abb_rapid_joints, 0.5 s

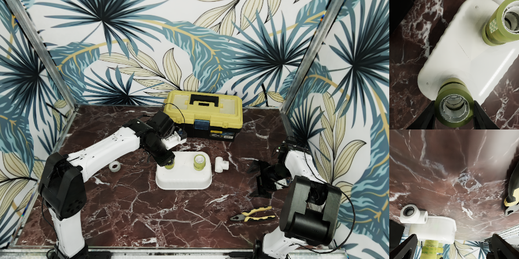R joints -19 90 58 -63 -30 71, 259 -300 86, 8 50 -86, -100 4 -7, 89. L joints -37 110 94 -56 6 18, 342 27 130, 18 -27 -94, -83 -56 0, 47. Camera -115 -58 883, 62 -2 -78, 0 -100 3
T_ROB_R: MoveAbsJ [-18.7,90.1,58.4,-62.7,-30.5,71.2], vmax, fine, tool0;
T_ROB_R: g_MoveTo 89.4;
T_ROB_L: MoveAbsJ [-37.2,109.5,94.3,-55.8,5.8,17.7], vmax, fine, tool0;
T_ROB_L: g_MoveTo 46.7;

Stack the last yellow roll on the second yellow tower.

T_ROB_R: g_MoveTo 90.0;
T_ROB_L: MoveAbsJ [-37.2,110.1,95.0,-56.4,5.9,17.5], vmax, fine, tool0;
T_ROB_L: g_MoveTo 39.3;
